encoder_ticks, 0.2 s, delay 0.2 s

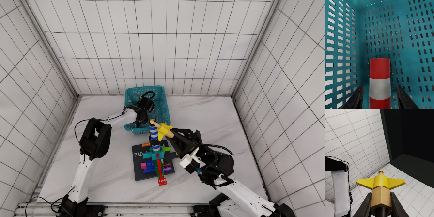R joints 30 54 22 75 -37 -37, 175 -89 404, 21 81 55, 25 -59 77, 25. L joints -31 136 109 -36 -26 -23, 516 87 42, 55 18 -82, 3 -98 -19, 46. Camera -123 -60 886, 65 0 -76, 0 -100 0
2387,2661,2303,2904,1630,1622,25,1698,3600,3288,1634,1752,1787,46

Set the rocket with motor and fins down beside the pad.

2387,2661,2303,2904,1630,1622,14,1708,3626,3306,1664,1753,1799,47
